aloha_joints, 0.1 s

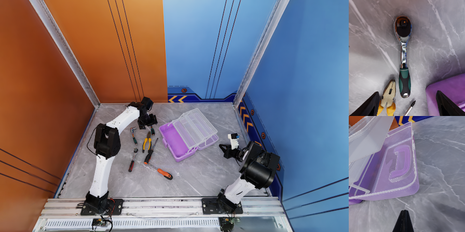R joints -37 99 35 0 -61 -34, 323 -363 50, 70 57 -43, 42 -81 -40, 0. L joints -22 134 119 -60 5 -40, 474 99 71, 20 -16 -97, 27 -94 22, 78. Camera -131 -65 883, 65 0 -76, -1 -100 0
[-0.387, 2.342, 2.084, -1.055, 0.086, -0.694, 0.83, -0.643, 1.726, 0.614, 0.000, -1.066, -0.586, 0.00]

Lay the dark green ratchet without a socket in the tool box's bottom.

[-0.369, 2.391, 2.071, -0.999, 0.074, -0.701, 0.67, -0.643, 1.726, 0.614, 0.000, -1.066, -0.586, 0.00]
